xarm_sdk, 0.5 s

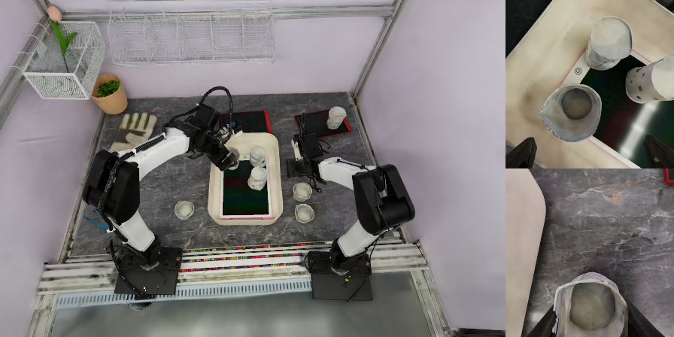R 343 -179 43, 47 16 -87, 23 -97 -6, 60. L 337 78 127, 27 -42 -86, -80 -60 4, 91. Camera -171 -7 916, 50 -1 -87, 2 -100 2
right.set_servo_cartesian([343.0, -179.3, 42.9, -176.3, -29.8, 11.3])
right.set_gripper_position(559)
left.set_servo_cartesian([337.1, 77.8, 127.3, 177.1, -30.1, -51.5])
left.set_gripper_position(845)

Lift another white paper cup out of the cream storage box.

right.set_servo_cartesian([341.2, -198.7, 36.4, -179.9, -28.7, 9.7])
right.set_gripper_position(530)
left.set_servo_cartesian([348.1, 88.5, 123.5, 179.7, -29.0, -50.7])
left.set_gripper_position(848)
